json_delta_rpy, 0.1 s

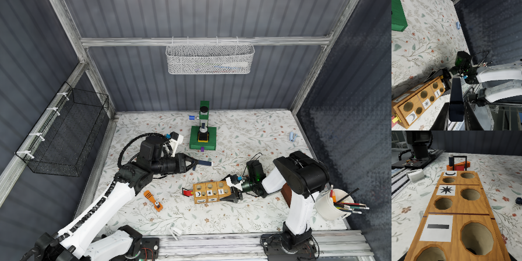R 211 -61 34, -10 97 -23, 99 11 2, 71. L 237 59 253, 31 -84 -44, -33 -53 78, 17. Camera -122 54 880, 63 -1 -77, -2 -100 -1

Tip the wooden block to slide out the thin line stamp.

{"right": {"position": {"x": 0.8, "y": 0.4, "z": 0.3}, "rotation": {"roll": 0.1, "pitch": -0.2, "yaw": 0.0}, "grip": 1.00}, "left": {"grip": 0.00}}
